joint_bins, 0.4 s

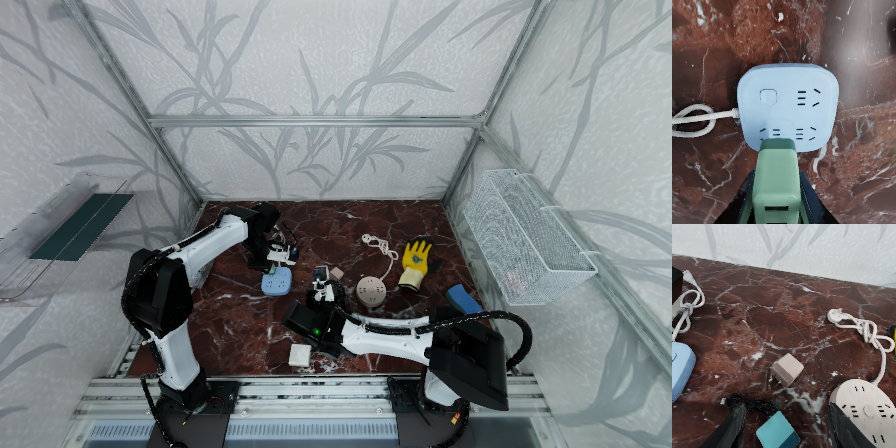R joints 69 93 51 -16 59 44, 260 -40 138, 90 -6 -43, 1 -99 16, 58. L joints -22 112 91 -68 -1 68, 345 169 96, -1 1 -100, -100 0 1, 26. Camera -48 -58 797, 64 0 -77, 0 -100 0

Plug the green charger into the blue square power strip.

128 128 128 127 128 129 161 130 131 126 132 126 126 0
